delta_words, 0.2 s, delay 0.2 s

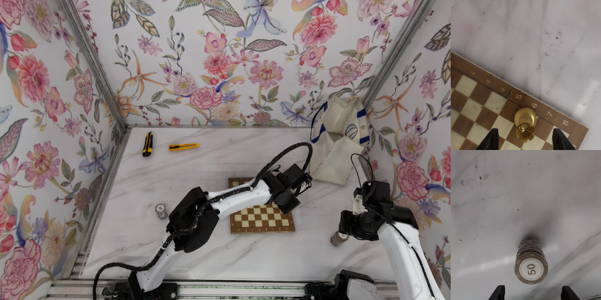R 405 766 302, 8 96 27, 96 -1 -27, 50. L 228 796 414, 41 87 26, 52 2 -86, 48. Camera 888, 0 77 64, 100 0 0

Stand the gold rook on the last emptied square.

R right 0 tipaway 0 close 1 L left 20 up 38 near 13 tipaway 0 open 1
